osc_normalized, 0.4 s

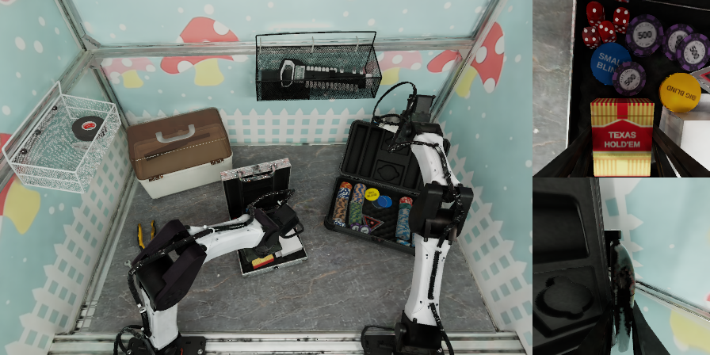R 647 -436 191, 75 -31 -59, 55 -20 81, 17. L 270 71 35, 28 13 -95, 39 -92 -1, 66. Camera -126 41 883, 62 0 -78, 0 -100 -1

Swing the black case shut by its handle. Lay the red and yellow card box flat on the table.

[0.000, -0.006, 0.000, 0.000, 0.000, 0.000, 1.00, 0.001, 0.000, 0.147, 0.001, -0.001, 0.004, -0.40]
